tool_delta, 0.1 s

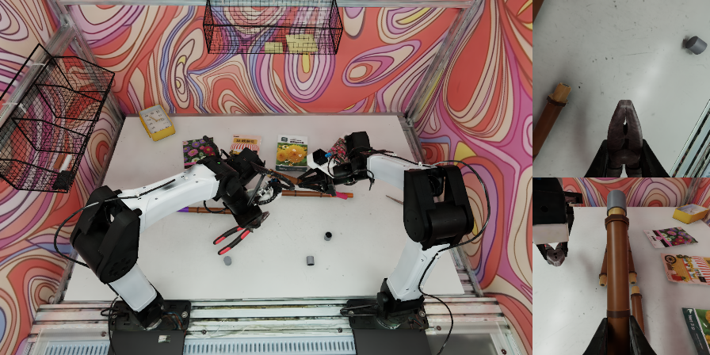R 109 722 481, -93 36 0, 0 -2 100, 19. L -28 749 369, 34 94 -4, 46 -20 -87, 25. Camera 854, 1 82 57, 100 -1 0

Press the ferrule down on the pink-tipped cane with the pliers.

R500500500500500500481 L516482457484531510475
